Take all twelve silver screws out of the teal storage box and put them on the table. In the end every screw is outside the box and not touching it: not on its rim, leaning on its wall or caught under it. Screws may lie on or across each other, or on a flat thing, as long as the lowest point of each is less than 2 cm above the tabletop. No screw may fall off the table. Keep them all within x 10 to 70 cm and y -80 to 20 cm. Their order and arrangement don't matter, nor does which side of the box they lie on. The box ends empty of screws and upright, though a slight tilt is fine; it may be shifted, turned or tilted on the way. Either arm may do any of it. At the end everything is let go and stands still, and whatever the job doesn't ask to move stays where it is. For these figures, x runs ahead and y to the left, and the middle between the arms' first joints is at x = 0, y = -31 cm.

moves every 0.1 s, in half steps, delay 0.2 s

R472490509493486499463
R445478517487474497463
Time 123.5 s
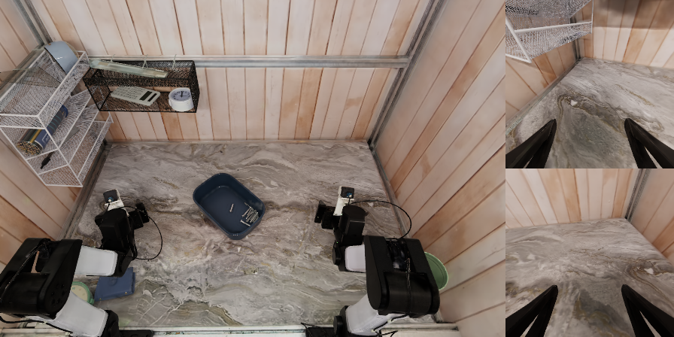C551 R566704377506539592599506491087 L394701374465533588593501537087

R446472518490474497480
R430464523491470498500
R422478519487472497500
R410484522483470496500
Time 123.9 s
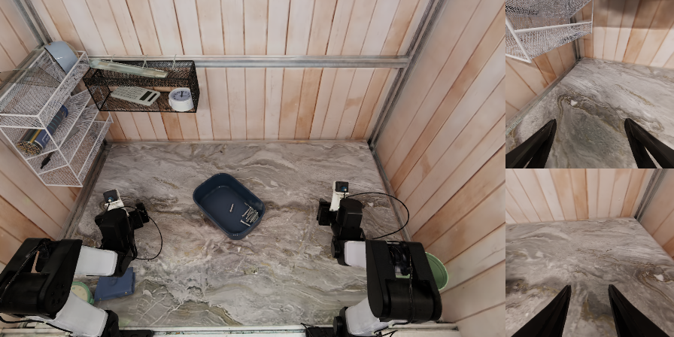C551 R561702379499543590600505499050 L394701374465533588593501537087

R431484516488476498500
R436488515488478498500
R432496514487478497500
R413490522485474496500
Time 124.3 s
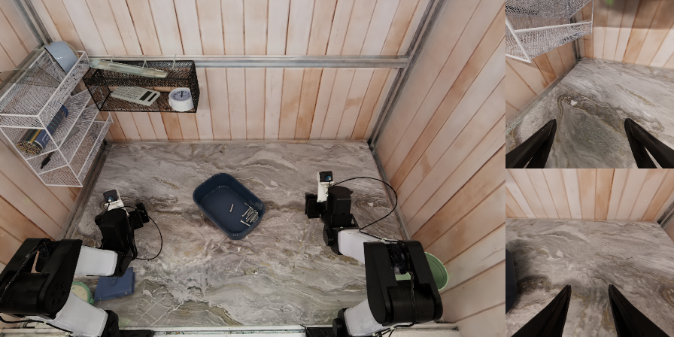C551 R549699383487548587599504512050 L394701374465533588593501537087

R430492520488480498500
R434496518487480497500
R431500516485480496500
R413498522484474497500
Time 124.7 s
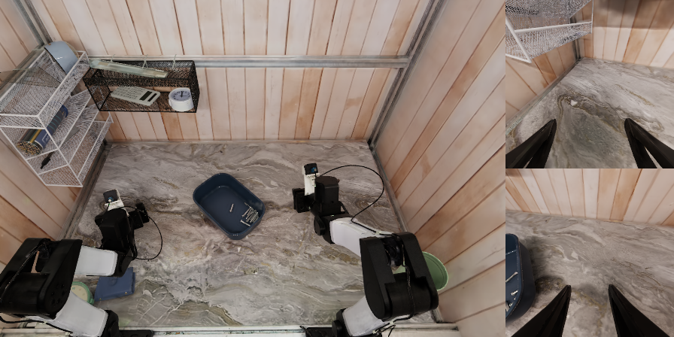C551 R538696386479553582597504523050 L394701374465533588593501537087

R431496516488480498500
R433496515488480498500
R430500513487478497500
R413496522485474496500
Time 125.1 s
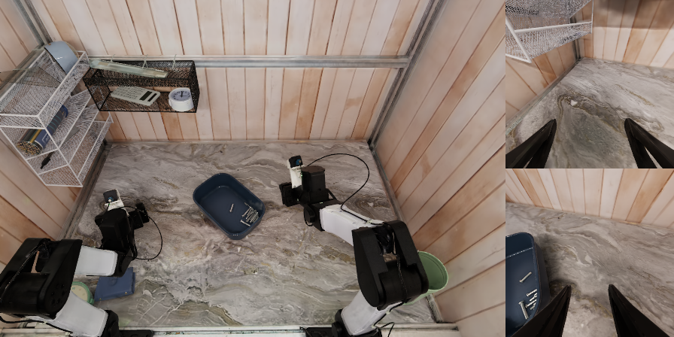C551 R528695390471558576595504532050 L394701374465533588593501537087

R430496513488478498500
R432498511488478498500
R429502512484478497500
R411500521484474497500
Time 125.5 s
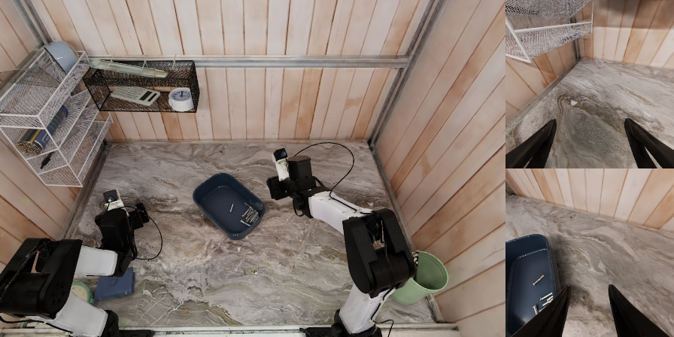C551 R517694394464562570591505542050 L394701374465533588593501537087

R427500510487478497500
R429504504487476497500
R434508505484476497500
R427506513484474497500
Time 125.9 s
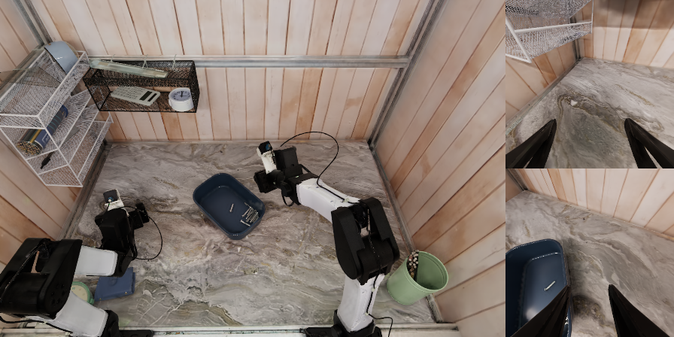C551 R506693398458565563586506551050 L394701374465533588593501537087

R431506509486476499500
R453508495487482497500
R461512491487482497500
R464512494487482497500
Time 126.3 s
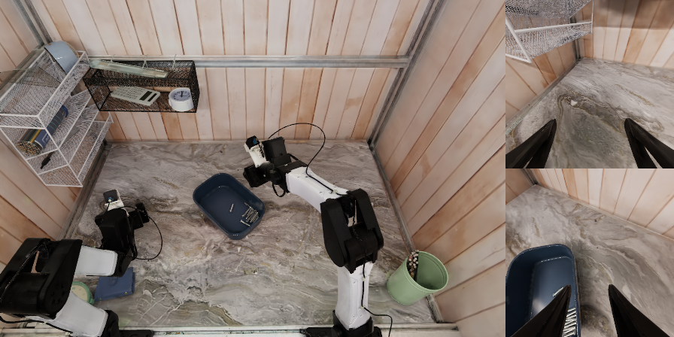C551 R496693401453569555581508558050 L394701374465533588593501537087

R463510498488482498500
R465512495488482498500
R468512492490482500500
R469510493491484498500
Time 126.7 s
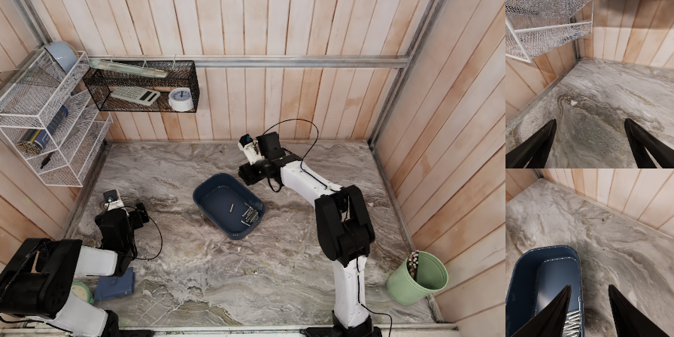C551 R492693402450571549577510563050 L394701374465533588593501537087

R469510493491484498500
R468508495491484498500
R474508491493486499500
R480510489494490501500
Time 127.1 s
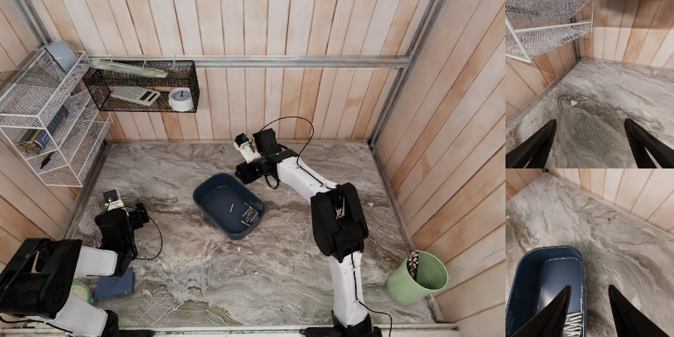C551 R489694403449573545574511567050 L394701374465533588593501537087

R486510489494492501500
R486508491494494501500
R486508491494494501500
R487506494496494502500
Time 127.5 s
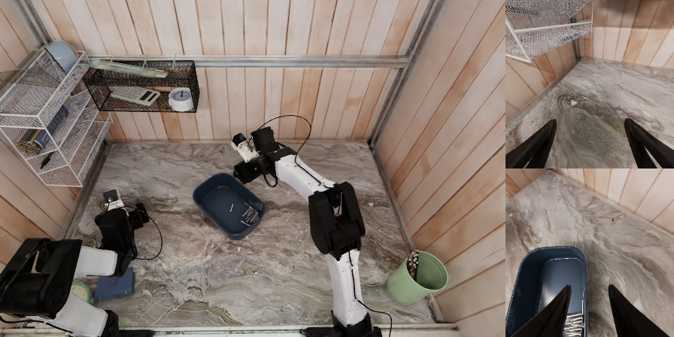C551 R488694403448574542572511569050 L394701374465533588593501537087

R489506494
R493502497
R496500499
hold
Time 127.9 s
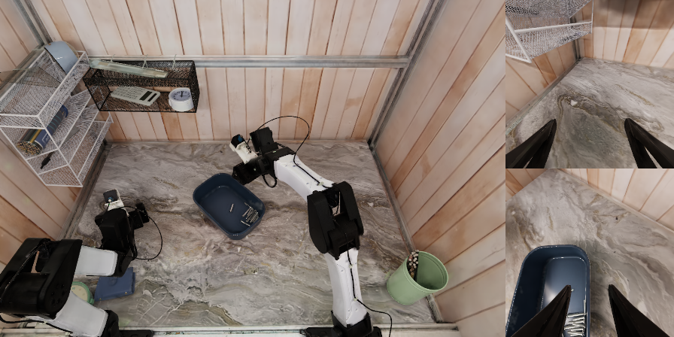C551 R487695402447575540570513570050 L394701374465533588593501537087

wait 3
R492524501
R483548502499502502500
R483546502
R484560500
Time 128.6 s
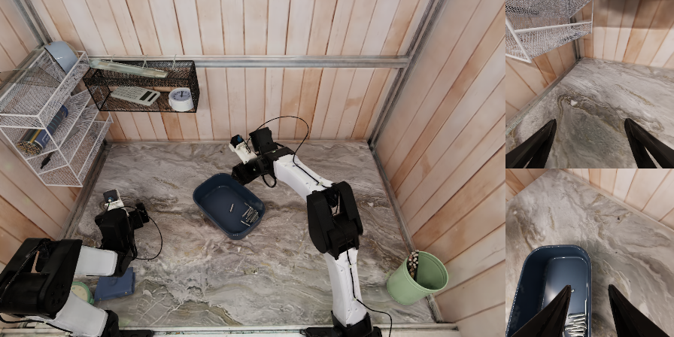C551 R486695402446574539569513571050 L394701374465533588593501537087

R490560502496504502500
R491556505
R495542503
R496538502
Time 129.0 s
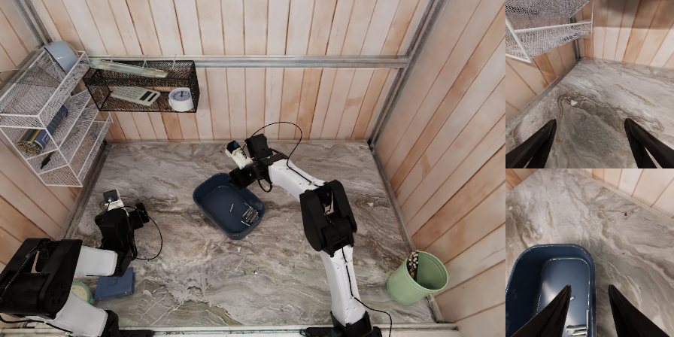C551 R483703402445575538569514571050 L394701374465533588593501537087

R496532502
R496532505
R499536502
R498536499
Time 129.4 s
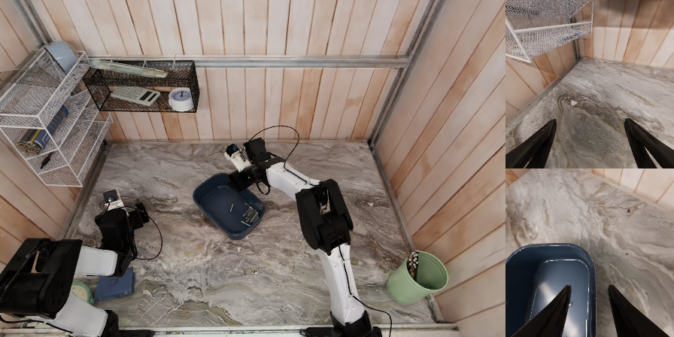C551 R482707403445574538569515571050 L394701374465533588593501537087

R498534499
R498534499
R501532498
R504526498
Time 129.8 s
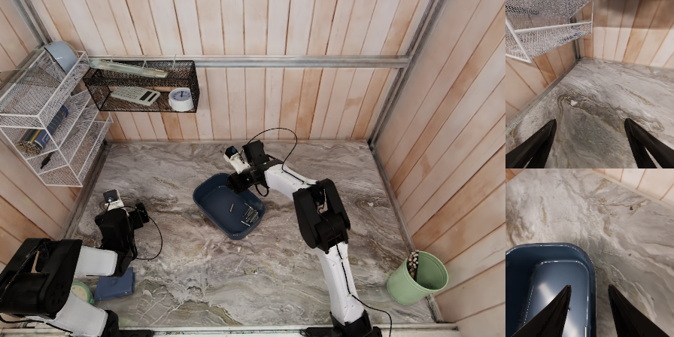C551 R481710404445574538569515571050 L394701374465533588593501537087

R507522498
R505516497
R505516497
R505518497
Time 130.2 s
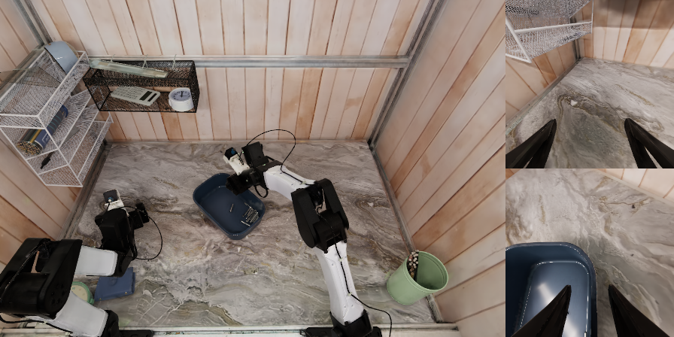C551 R480711404444574538569515571050 L394701374465533588593501537087

R505514497
R504508501
R503504503
hold
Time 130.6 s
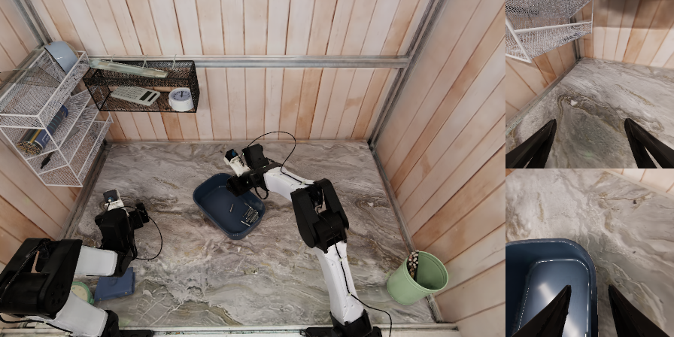C551 R481713403445574538569516570050 L394701374465533588593501537087

hold
hold
hold
R501502498500498500460
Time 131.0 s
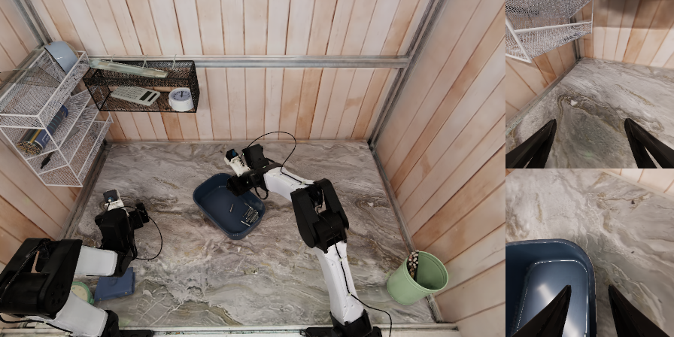C551 R481713404445574539570515570050 L394701374465533588593501537087

R501502498500498500460
R501500498500498500468
R500498500500498500489
R500500500500500500495
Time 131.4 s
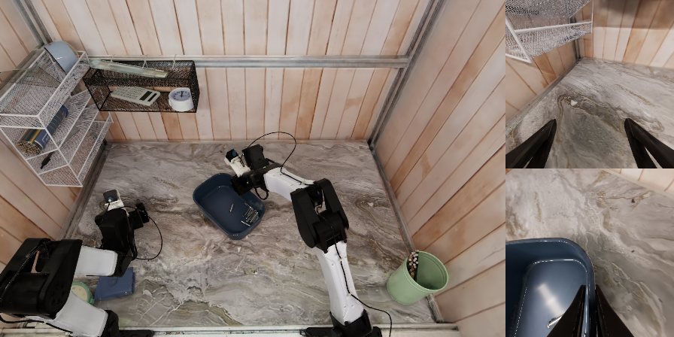C551 R481714403445574539570515570008 L394701374465533588593501537087

R500500500500498500495
R500500500500500500495
R506464505510500490495
R512430510519498480495
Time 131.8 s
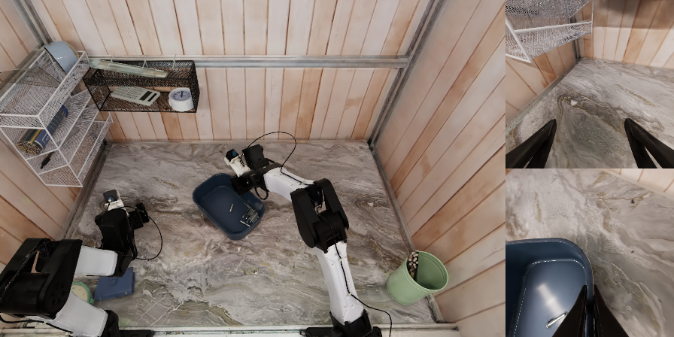C551 R481714404445574539570515570005 L394701374465533588593501537087

R522408520530498470495
R533386529539498462495
R548382542546500460495
R561380552548500459495
R549398545540500470495
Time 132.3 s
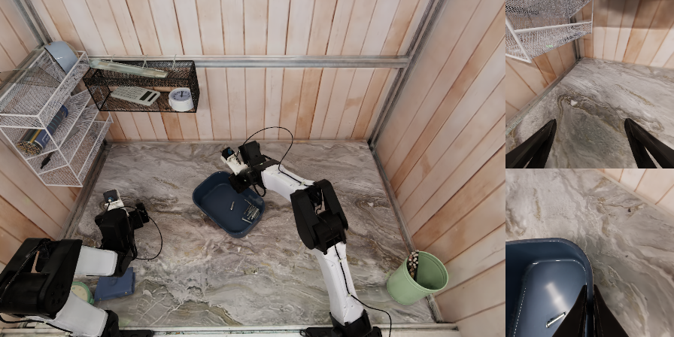C551 R481709405452577543568502573005 L394701374465533588593501537087

R536414532529502480495
R528426523522504489495
R525430517516506493495
R525432517515506494495
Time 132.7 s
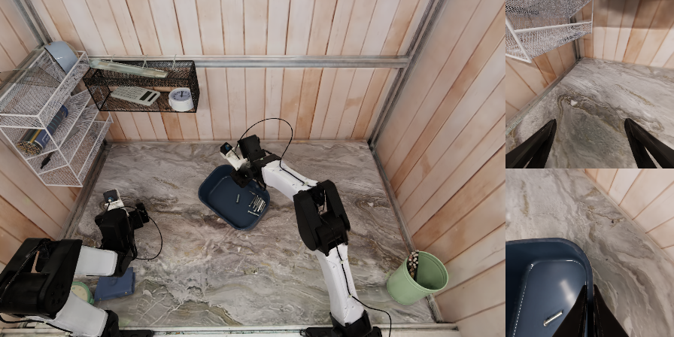C551 R484704408459576550565485575005 L394701374465533588593501537087

R525434517515506494495
R520438514515506497495
R510446513512504502495
R498458509508502506495
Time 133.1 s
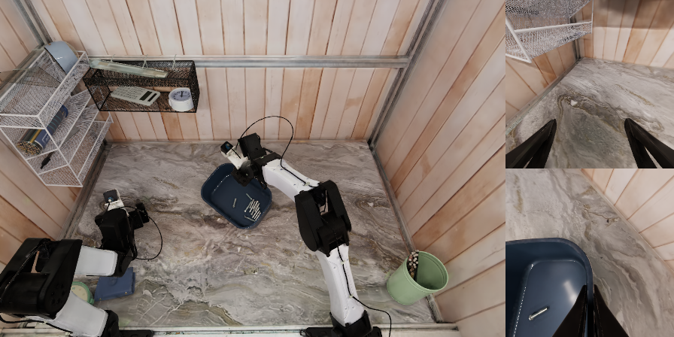C551 R487702409464577553565479573005 L394701374465533588593501537087

R489474504504498508495
R489490501501498508495
R488498498499498507495
R490500500499498507495
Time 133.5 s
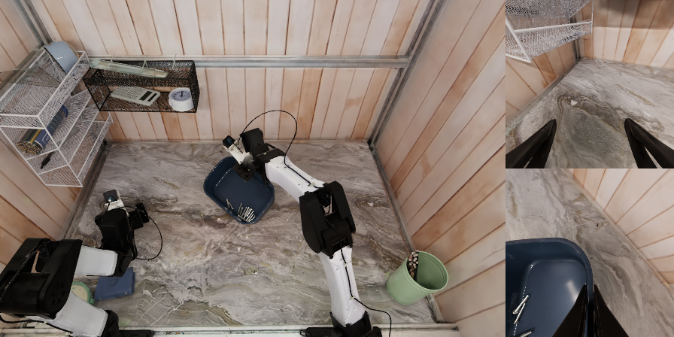C551 R489696411466574558566475571005 L394701374465533588593501537087

R490500500
R493500499
R494500501
hold
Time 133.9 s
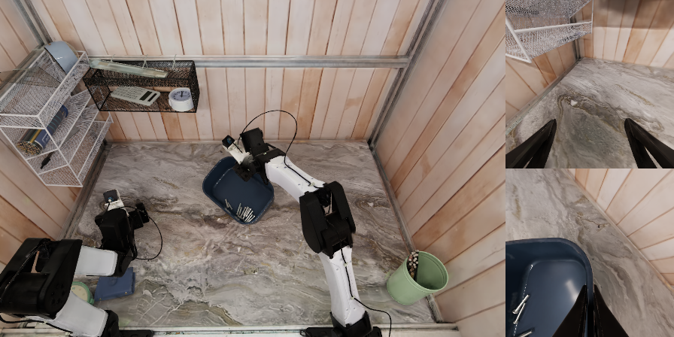C551 R488695411464574557566477571005 L394701374465533588593501537087

R500504500
R501506498
R501506498
R503506497
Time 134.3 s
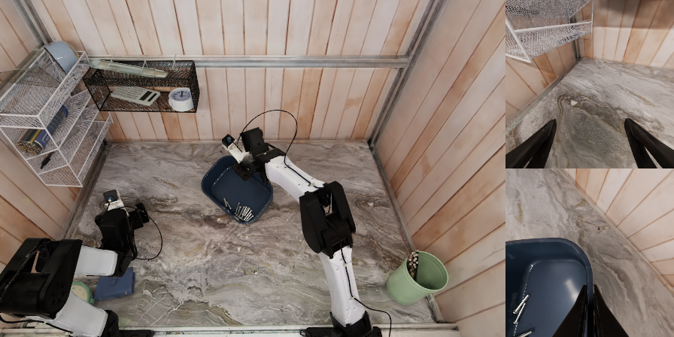C551 R487695411463573557566477571005 L394701374465533588593501537087

R503508497
R503508497
R503506497
hold
hold
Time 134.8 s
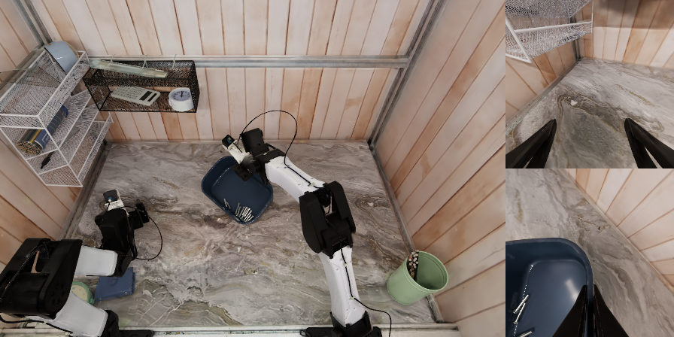C551 R488695411463573557566478571005 L394701374465533588593501537087

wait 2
R519482521513498487495
R537466540525496476495
R556454558535496467495
R566440574543494463495
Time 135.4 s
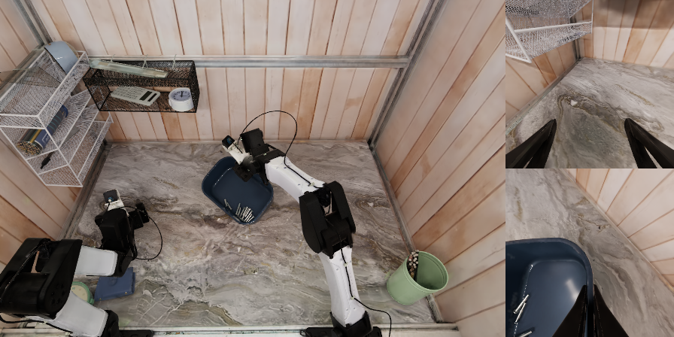C551 R488696411464574557565476572005 L394701374465533588593501537087

R551442564538496472495
R548438565541494472495
R549438566544492468495
R554436570550490464495
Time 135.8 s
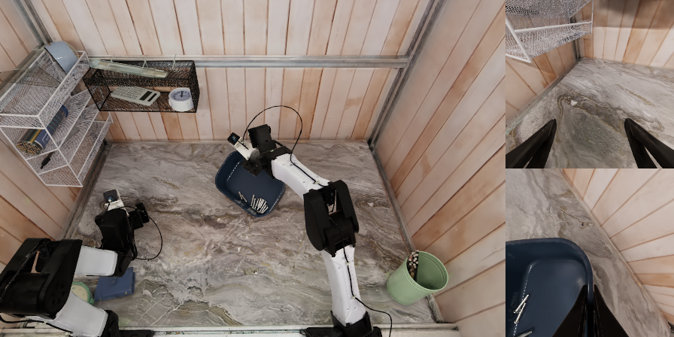C551 R497693418473570566559457569005 L394701374465533588593501537087

R562436573553492460495
R564444567554494459495
R560450559554494459495
R551456549554494459495
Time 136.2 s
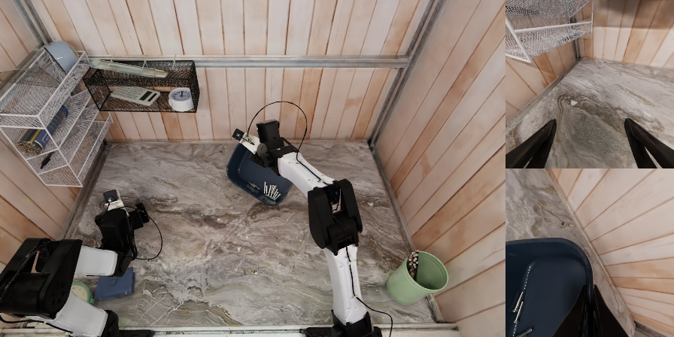C551 R504687427478559578548437562005 L394701374465533588593501537087

R543456543556494460495
R535452533560494461495
R529448524563496461495
R519450508563498461495
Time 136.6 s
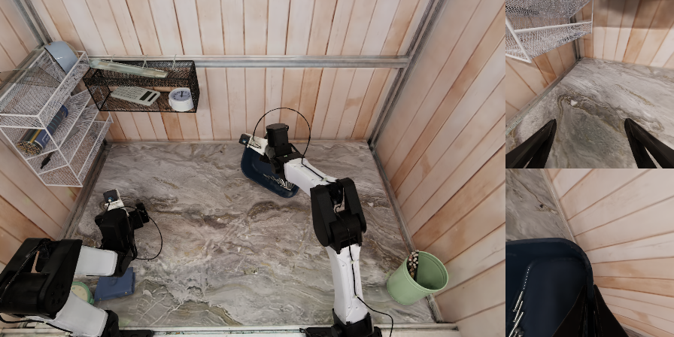C551 R512687433482546587532419549005 L394701374465533588593501537087

R511452499563502461495
R495452481563504461495
R482452468563506461495
R469454459562506462495
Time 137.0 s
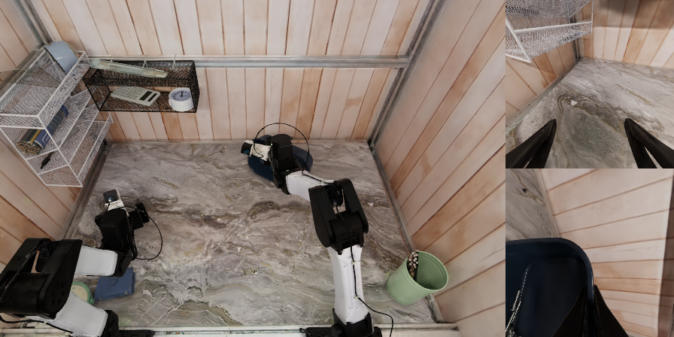C551 R514685432484526595517406529005 L394701374465533588593501537087

R463460454557506464495
R473466463554508469495
R481476472551510472495
R491494482546510475495
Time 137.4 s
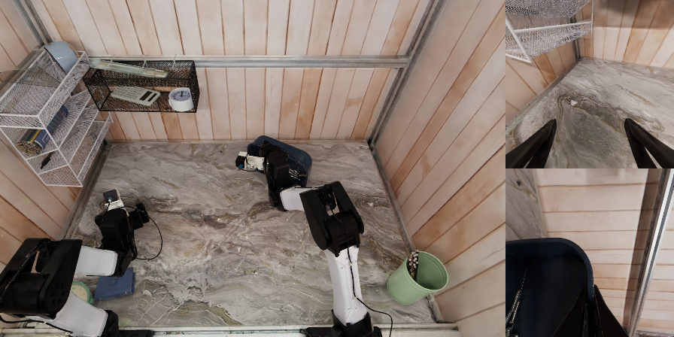C551 R509682425484506599501400506005 L394701374465533588593501537087

R494514485537510476495
R499522494522508482495
R502518501513506487495
R504514508508506491495
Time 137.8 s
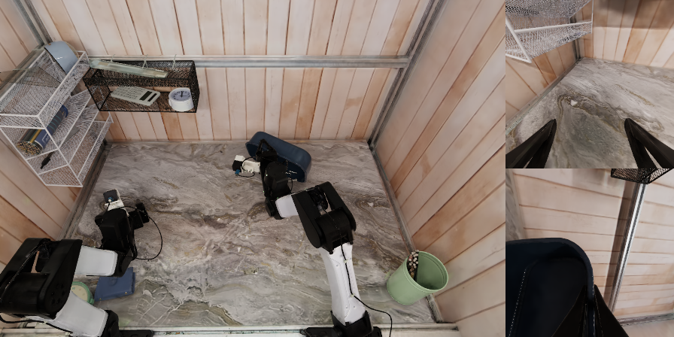C551 R507678423485487598491402485005 L394701374465533588593501537087

R507518513505506494495
R509518520493504499495
R511512527484504507495
R521504540469504516495
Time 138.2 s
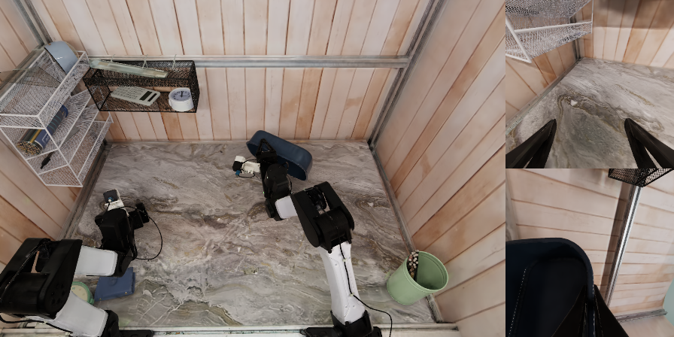C551 R508677423485483597489402481005 L394701374465533588593501537087

R531488551461504522495
R539474557456502529495
R540470561456502532495
R531494554451502532495
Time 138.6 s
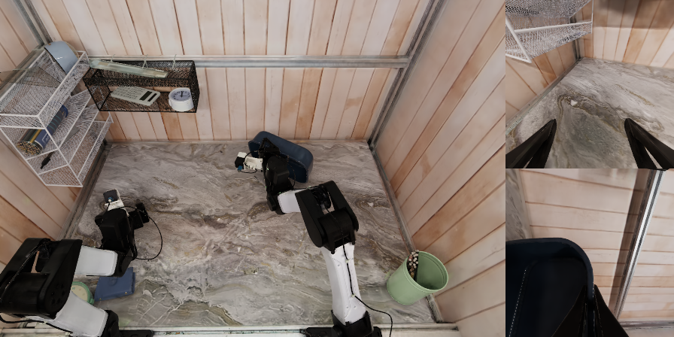C551 R511678428487497599496400496005 L394701374465533588593501537087

R520526545446500531495
R500548526442500530495
R487548513442500530495
R476542498442502530495
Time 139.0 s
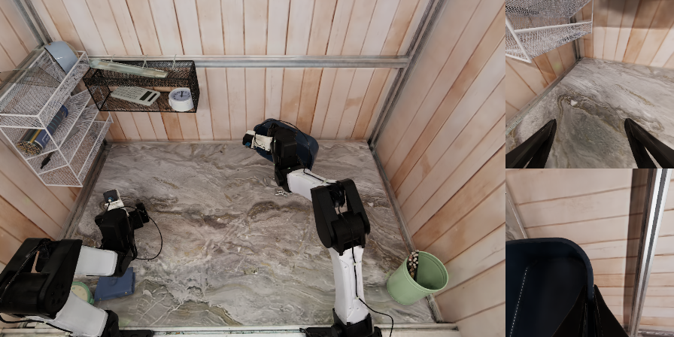C551 R517671436488512598513402514005 L394701374465533588593501537087

R469536488444504531495
R460542473444506531495
R452550461444506531495
R438558450444506531495
